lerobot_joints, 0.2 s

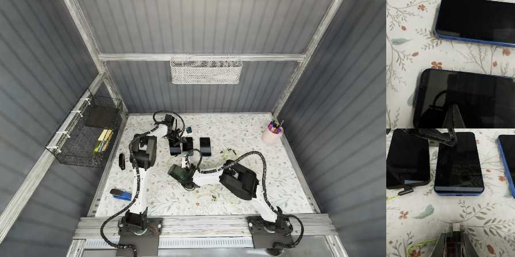R joints 64 131 81 -8 47 47, 320 90 15, 81 2 -59, 5 -100 3, 18. L joints -11 137 104 -40 37 65, 483 103 23, 11 -63 -77, -99 -14 -2, 0. Camera -117 54 894, 63 0 -77, -1 -100 -1
{"right_j1.pos": 64.4, "right_j2.pos": 130.8, "right_j3.pos": 80.7, "right_j4.pos": -7.7, "right_j5.pos": 47.0, "right_j6.pos": 46.6, "right_grip.pos": 19, "left_j1.pos": -11.1, "left_j2.pos": 137.2, "left_j3.pos": 104.5, "left_j4.pos": -39.9, "left_j5.pos": 37.2, "left_j6.pos": 64.5, "left_grip.pos": 0}

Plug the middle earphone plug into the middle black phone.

{"right_j1.pos": 63.2, "right_j2.pos": 132.2, "right_j3.pos": 83.6, "right_j4.pos": -9.0, "right_j5.pos": 47.5, "right_j6.pos": 45.8, "right_grip.pos": 0, "left_j1.pos": -10.9, "left_j2.pos": 137.6, "left_j3.pos": 103.5, "left_j4.pos": -39.6, "left_j5.pos": 37.3, "left_j6.pos": 64.7, "left_grip.pos": 0}
